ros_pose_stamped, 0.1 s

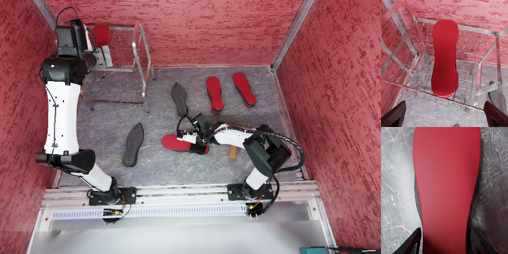R 227 -55 21, 9 42 -90, 97 -23 -1, 63. L 426 301 418, 80 14 -58, 17 -99 0, 95. Camera -148 -24 955, 46 -2 -89, -4 -100 1
right_pose: {position: {x: 0.2275, y: -0.0550, z: 0.0208}, orientation: {x: -0.765, y: -0.604, z: -0.171, w: 0.140}}
right_gripper: {position: 0.0633}
left_pose: {position: {x: 0.4257, y: 0.3012, z: 0.4182}, orientation: {x: -0.887, y: -0.076, z: -0.454, w: 0.041}}
left_gripper: {position: 0.0950}

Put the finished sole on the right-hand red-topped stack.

right_pose: {position: {x: 0.2266, y: -0.0561, z: 0.0230}, orientation: {x: -0.765, y: -0.604, z: -0.171, w: 0.140}}
right_gripper: {position: 0.0277}
left_pose: {position: {x: 0.4259, y: 0.3011, z: 0.4182}, orientation: {x: -0.886, y: -0.076, z: -0.455, w: 0.041}}
